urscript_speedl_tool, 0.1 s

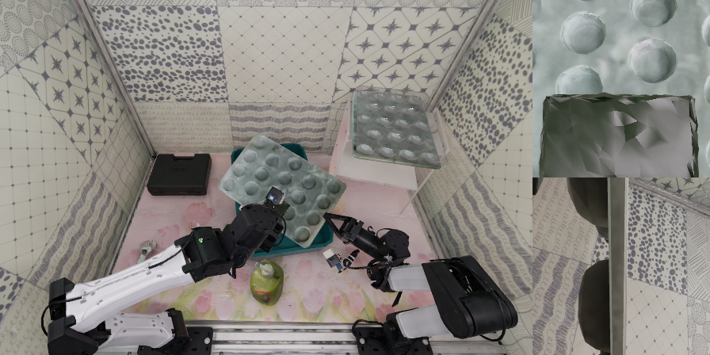R 187 678 407, -81 -11 57, -13 -92 -36, 4. L 10 587 355, 38 51 77, 83 18 -52, 51. Camera 884, 0 77 64, 100 0 0

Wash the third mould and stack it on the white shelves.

speedl(in_tool([0.000, 0.005, -0.001, 0.00, 0.00, 0.00]), a=5) # right
rq_move(255) # right
speedl(in_tool([-0.002, -0.002, 0.004, 0.00, 0.00, 0.00]), a=5) # left
rq_move(128) # left
